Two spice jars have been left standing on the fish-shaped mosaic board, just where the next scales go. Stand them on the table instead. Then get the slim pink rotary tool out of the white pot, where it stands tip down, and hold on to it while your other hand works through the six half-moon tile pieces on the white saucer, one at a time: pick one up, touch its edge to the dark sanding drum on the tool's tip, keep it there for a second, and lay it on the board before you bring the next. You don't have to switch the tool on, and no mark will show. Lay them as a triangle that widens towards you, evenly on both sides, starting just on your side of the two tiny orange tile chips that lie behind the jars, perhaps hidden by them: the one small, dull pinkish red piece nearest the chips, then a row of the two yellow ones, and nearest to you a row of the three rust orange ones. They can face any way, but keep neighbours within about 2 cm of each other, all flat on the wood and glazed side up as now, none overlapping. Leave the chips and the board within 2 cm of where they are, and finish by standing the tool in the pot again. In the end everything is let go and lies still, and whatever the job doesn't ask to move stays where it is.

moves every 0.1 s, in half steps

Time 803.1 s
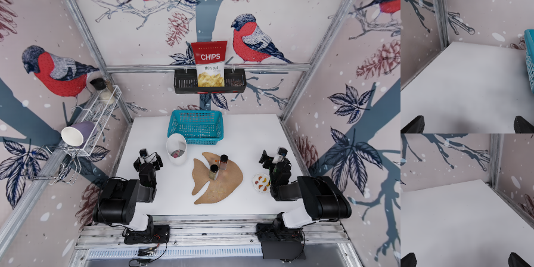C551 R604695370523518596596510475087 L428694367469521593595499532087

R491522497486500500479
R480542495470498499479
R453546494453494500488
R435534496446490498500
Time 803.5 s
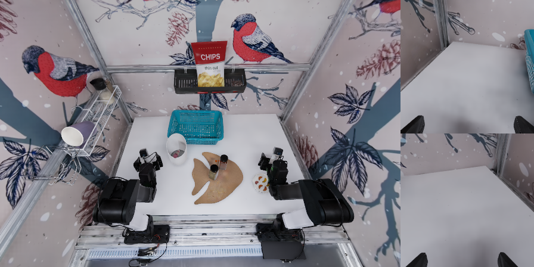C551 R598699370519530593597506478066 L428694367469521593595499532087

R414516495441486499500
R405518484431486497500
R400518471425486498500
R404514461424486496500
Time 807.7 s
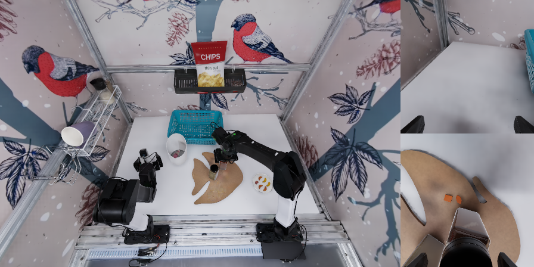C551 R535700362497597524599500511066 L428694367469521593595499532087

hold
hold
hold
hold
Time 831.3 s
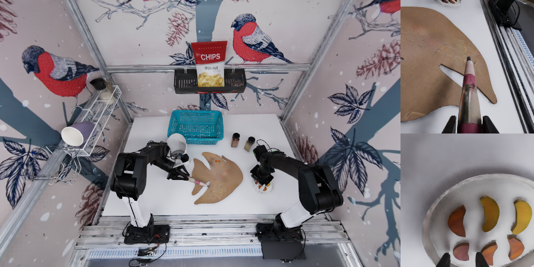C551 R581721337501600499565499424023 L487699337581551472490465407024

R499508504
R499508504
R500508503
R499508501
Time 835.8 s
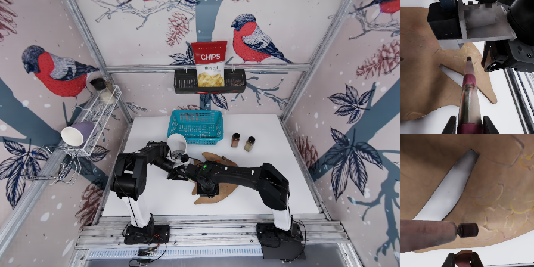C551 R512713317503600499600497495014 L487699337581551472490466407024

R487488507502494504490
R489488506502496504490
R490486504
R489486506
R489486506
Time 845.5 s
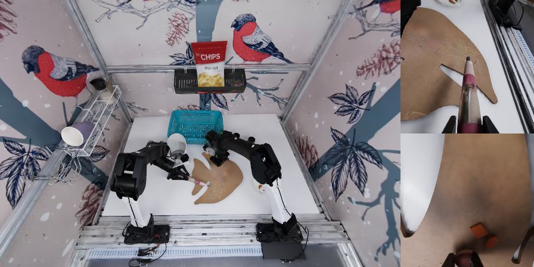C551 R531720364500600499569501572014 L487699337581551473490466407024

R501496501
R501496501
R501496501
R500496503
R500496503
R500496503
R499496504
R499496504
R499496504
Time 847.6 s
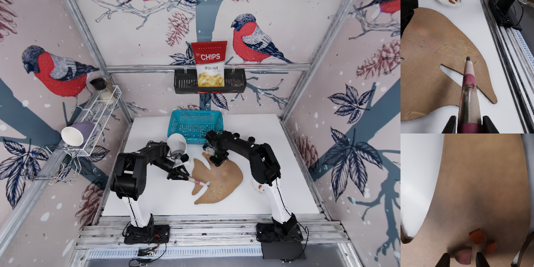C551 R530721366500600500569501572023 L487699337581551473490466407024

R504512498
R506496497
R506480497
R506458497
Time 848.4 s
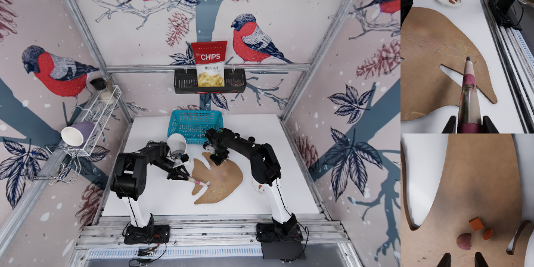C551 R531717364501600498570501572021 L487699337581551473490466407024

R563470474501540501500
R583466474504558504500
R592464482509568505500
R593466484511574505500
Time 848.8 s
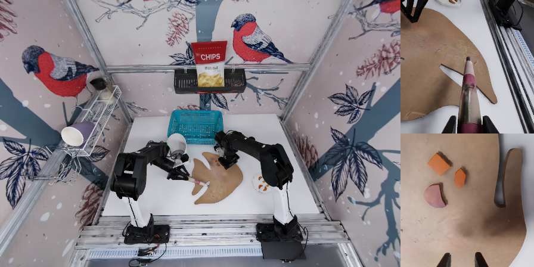C551 R545716357503600494585500553021 L487699337581551473490466407024

R590472484513576504500
R589476479513578504500
R589478479513578504500
R590478481513578504500
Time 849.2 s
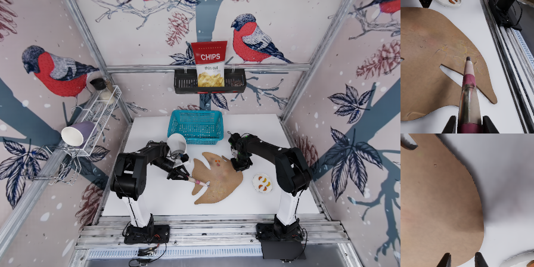C551 R560715351502600495598499519021 L487699337581551473490466407024

R592480482513578504500
R593482478511578503500
R594484477510578504500
R593484475509576503500
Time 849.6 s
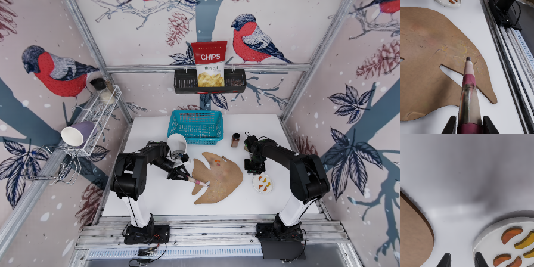C551 R576715346501600496598498481021 L487699337581551473490466407024

R593484475510576501500
R584492475510570501500
R576500476507564501500
R556510485507550501500
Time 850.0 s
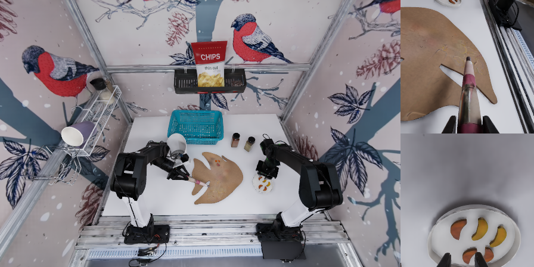C551 R589716341501600496586497449021 L487699337581551473490466407024

R541518492507538501500
R520516500510524501500
R510512507510514501500
R503502511510510501500
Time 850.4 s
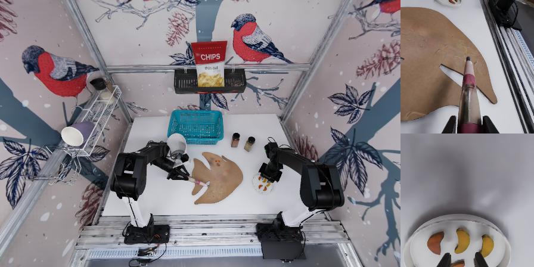C551 R593719339501600496580497441021 L487699337581551473490466407024

R503496511510508501500
R503496506507508501500
R503496503504506501500
R504494501504506501500
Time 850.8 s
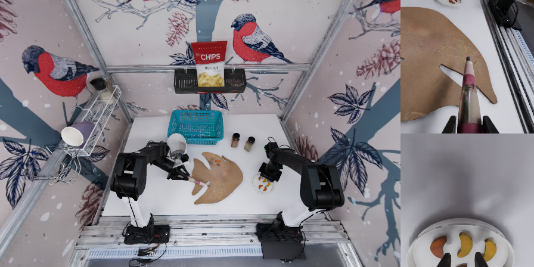C551 R593720340501600498580498440021 L487699337581551473490466407024

R504494501504506501500
R501494501504506501500
R501494501
R500494503
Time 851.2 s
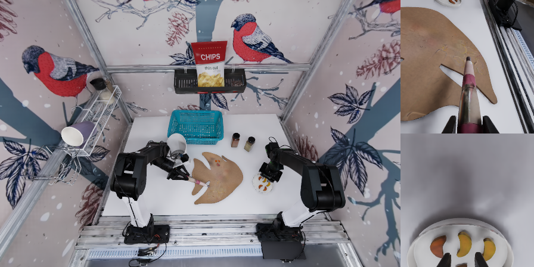C551 R593719340500600499579500438021 L487699337581551473490466407024

hold
hold
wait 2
R503508500
R504514498
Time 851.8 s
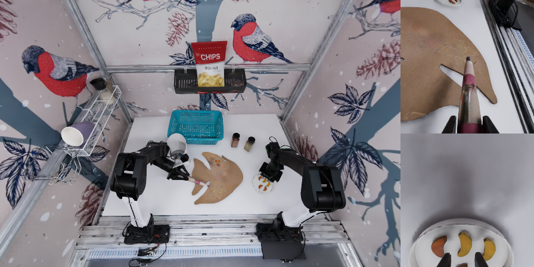C551 R593719340500600500578500438021 L487699337581551473490466407024

R504518498
R503518500
R500516503
R500516503
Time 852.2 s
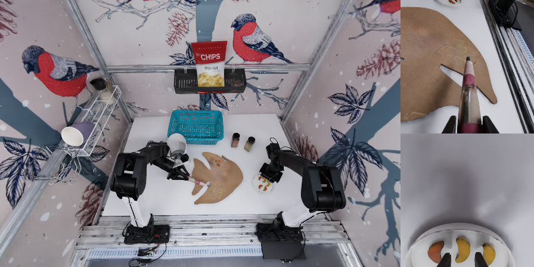C551 R594721340500600502578501437021 L487699337581551473490466407024

R500518500
R500520497
R498520496
R500520494494498500500
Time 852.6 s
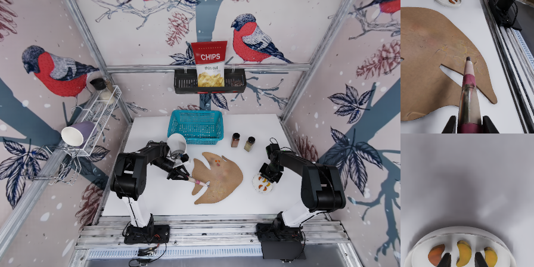C551 R594721341500600502578502437021 L487699337581551473490466407024

R500518497494498500500
R500516497494498500500
R500516494494498500500
R500514494494498500500
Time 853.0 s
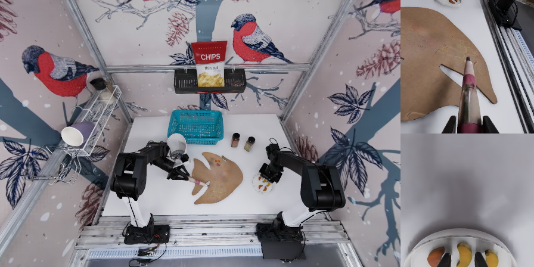C551 R594722341500600502578502437021 L487699337581551473490466407024

R500514494494498500500
R501510496
R500506497
R500504497
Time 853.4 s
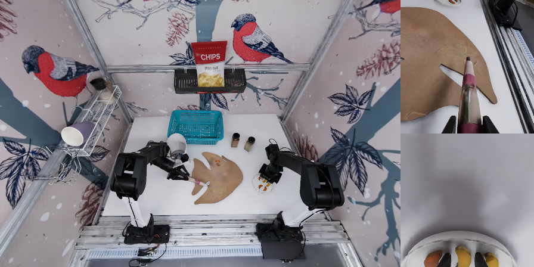C551 R594723340500600501578501437021 L487699337581551473490466407024

R500504497
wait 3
R501504499497500500478
R501504499497500500478
R500504497499500499489
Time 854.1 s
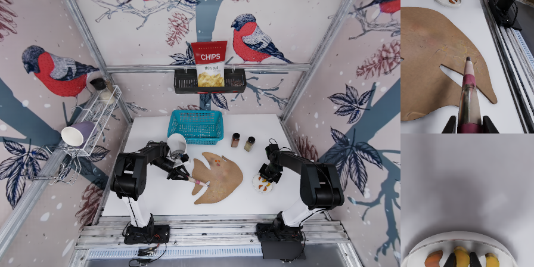C551 R593723340500600501578501437011 L487699337581551473490466407024

R500504497499500499489
R500504497499500499489
R500504497
R500504497
R500486497
R500470497
R498462496
R497456500
R476448499504494498490
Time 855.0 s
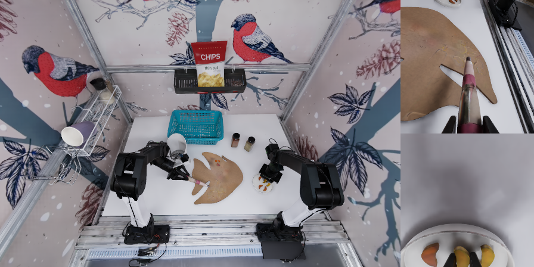C551 R593722339499600497578498437011 L487699337581551473490465407024

R453440497506488500490
R413438487507480498490
R384440480507476498490
R361448469506474500490
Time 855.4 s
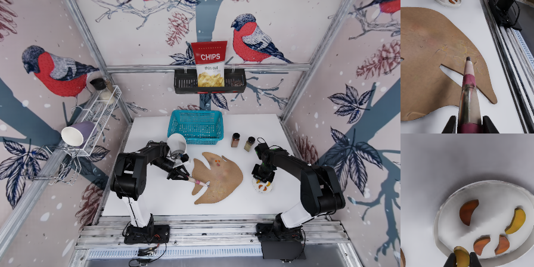C551 R579716336500600497587499451011 L487699337581551473490465407024

R352452464506476500490
R349456464506478500490
R346456464507478501490
R346462464504480501490
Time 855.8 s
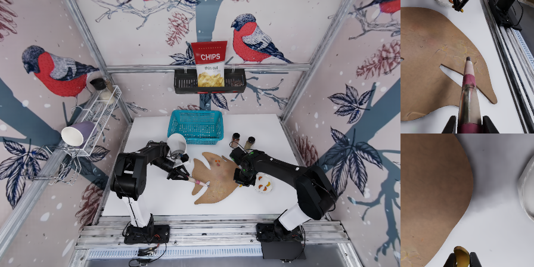C551 R553712329500600499596500470011 L487699337581551473490465407024

R348470463501480499490
R348470463501478499490
R348468460503478500490
R363474464503478500490
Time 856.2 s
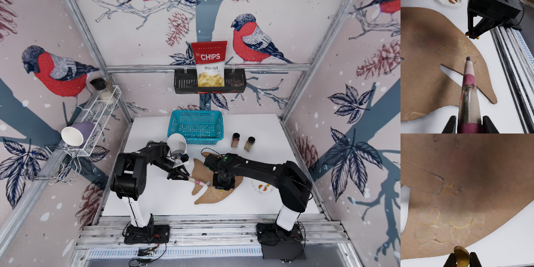C551 R527710323500600499599500488011 L487699337581551473490465407024

R379480468501480499490
R417494479500488497490
R444504486500492497490
R480506492
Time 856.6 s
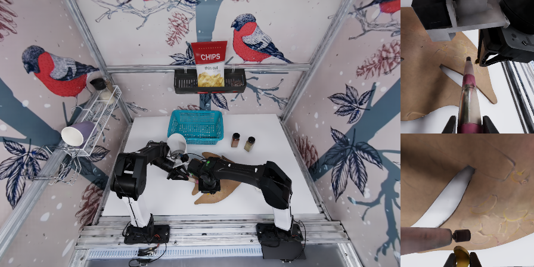C551 R513712320501600499600499498011 L487699337581551473490465407024

R491502497
R493492499
R493490499
R493490499
R493490499
R493490499
R493490499
R493490499
R493490499
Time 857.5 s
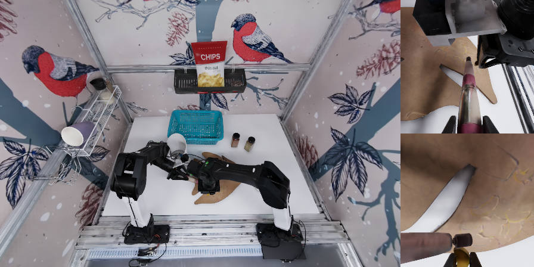C551 R513713320502600498600498498011 L487699337581551473490465407024

R494490500
R494490503
R497492503
R500494503
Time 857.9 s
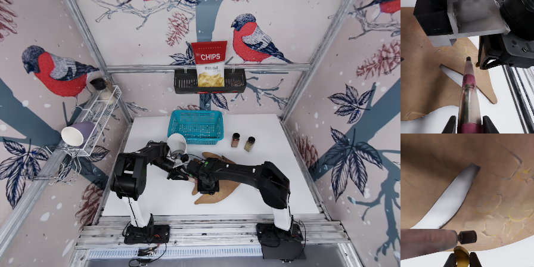C551 R512712320501600499600499497011 L487699337581551473490465407024

R501496501
R501496501
R501496501
R501496501
R500496500
R500496500
R500496500
R500496500
R500496500
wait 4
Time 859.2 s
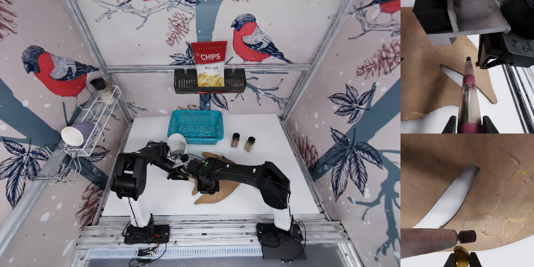C551 R512712320501600499600499497011 L487699337581551473490465407024

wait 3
R502500504
R504500507
R507500513
R510500518
R510500518
R512500522
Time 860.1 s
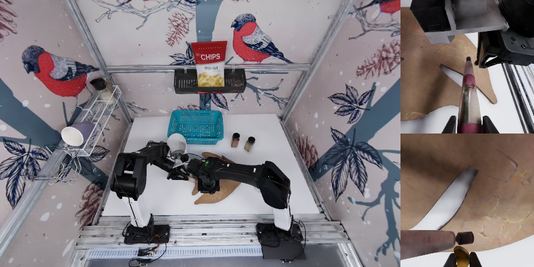C551 R513712321501600499600499497011 L487699337581551473490465407024

R509500517
R507500513
R506500508
R504500507
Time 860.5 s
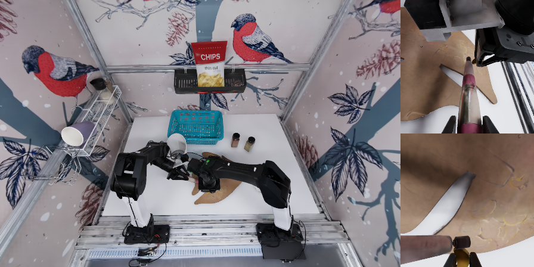C551 R513711322501600499600499498011 L487699337581551473490465407024

R504500507
R504500507
R504500507
R503500506
hold
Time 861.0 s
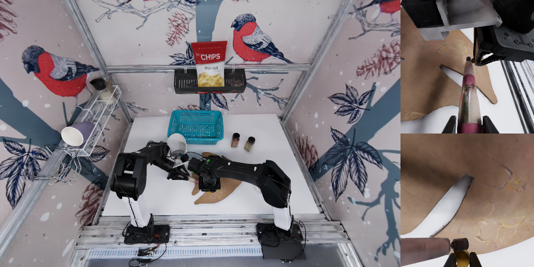C551 R513711323501600499600499498011 L487699337581551473490466407024

hold
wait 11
R506502494
R512502490
R535502489
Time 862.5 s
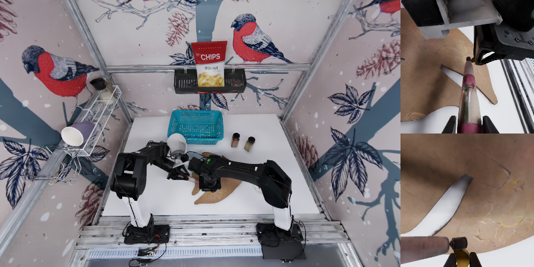C551 R514711323501600499600499498011 L487699337582551473490466407024

R555506492
R560510530
R550514567501496499490
R531520604501492499490
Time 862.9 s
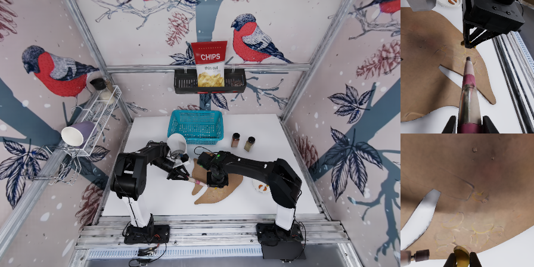C551 R524709329500600500600500494011 L487699336582551472490465407024

R517522618501488499490
R504530623498484496490
R508540613494482494490
R512554580491482492490
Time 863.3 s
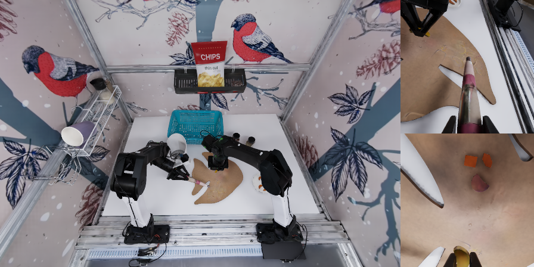C551 R525710353497600504600503495011 L487699336582551472490465407024

R511564552491484492490
R506566514488486492490
R500562494490488493490
R494550489493492496490
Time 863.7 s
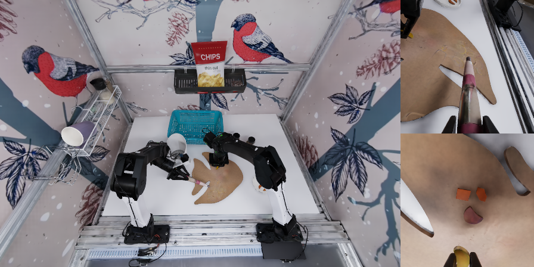C551 R527715358499600502600501499011 L487699337582551472490465407024

R493540490494494497490
R494538489493494496490
R497538486493494496490
R497538486493496496490
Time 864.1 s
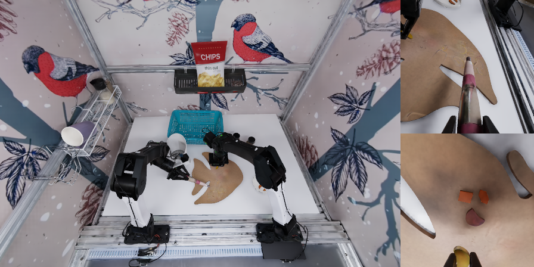C551 R527715359498600503600502500011 L487699337582551473490465407024

R497538486493496496490
R497536486493496496490
R498528487494498497490
R498514493
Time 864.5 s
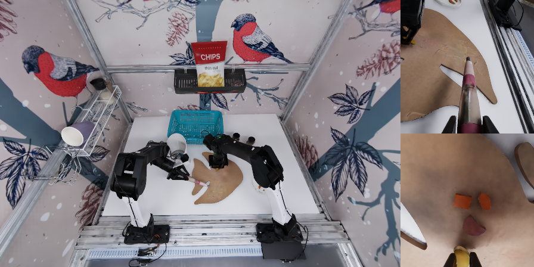C551 R527720358501600500600499500011 L487699337581551473490465407024

R496502496
R494496497
R496496496
R496496496
R496496496
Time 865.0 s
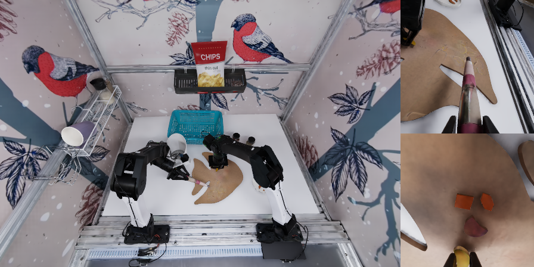C551 R527720357500600500600500501011 L487699337581551473490465407024

R498498496
R501498499
R500496500
R499494501
